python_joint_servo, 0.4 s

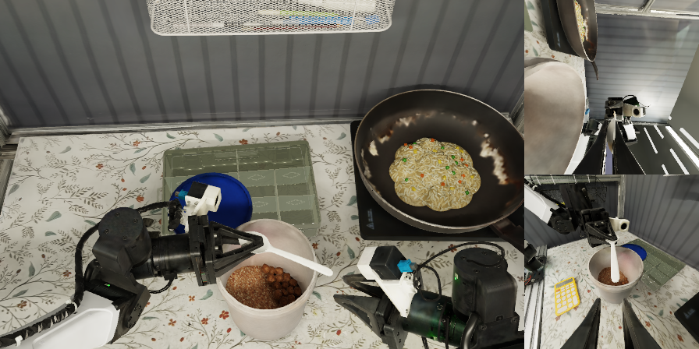R joints 13 62 41 -9 -46 -20, 274 -114 229, 42 84 -34, 89 -46 -4, 27. L joints -21 98 49 48 60 -92, 342 17 234, 15 -99 -1, 4 0 100, 7. Camera -5 -8 921, 56 2 -83, 1 -100 -1
right.servo_j([0.227, 1.073, 0.714, -0.152, -0.801, -0.347])
right.gripper.move(0.027)
left.servo_j([-0.369, 1.707, 0.862, 0.846, 1.047, -1.604])
left.gripper.move(0.007)

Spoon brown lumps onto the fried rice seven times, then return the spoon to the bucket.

right.servo_j([0.223, 1.050, 0.712, -0.122, -0.829, -0.330])
right.gripper.move(0.028)
left.gripper.move(0.002)
